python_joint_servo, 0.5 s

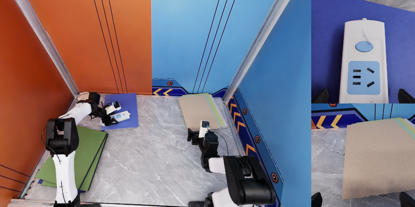R joints -1 90 19 49 -2 3, 379 -305 83, 93 2 -37, 0 -100 -7, 94. L joints 0 135 106 -44 33 62, 510 210 38, 25 -54 -80, -92 -40 -2, 84. Camera -56 -40 835, 65 -2 -76, -2 -100 1
right.servo_j([-0.015, 1.564, 0.325, 0.850, -0.040, 0.060])
right.gripper.move(0.094)
left.servo_j([0.000, 2.350, 1.843, -0.772, 0.573, 1.075])
left.gripper.move(0.084)

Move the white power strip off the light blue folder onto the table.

left.servo_j([-0.006, 2.359, 1.837, -0.753, 0.556, 1.076])
